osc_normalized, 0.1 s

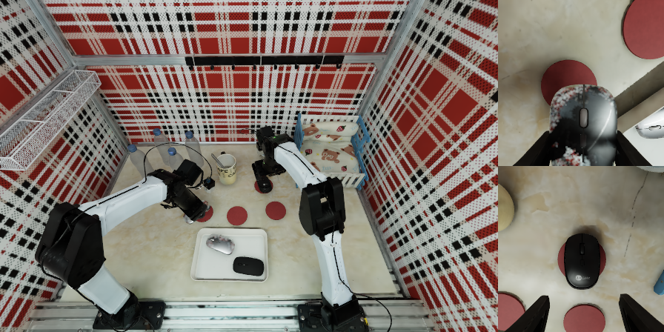R 477 -121 101, 24 8 -97, 32 -95 0, 64. L 319 144 82, 14 -14 -98, -67 -74 1, 53. Camera -49 -60 796, 64 1 -77, 1 -100 0

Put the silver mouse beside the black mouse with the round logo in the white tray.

[0.000, 0.000, 0.000, 0.000, 0.000, 0.000, -0.49, -0.141, -0.076, 0.025, -0.022, -0.019, -0.174, 0.70]
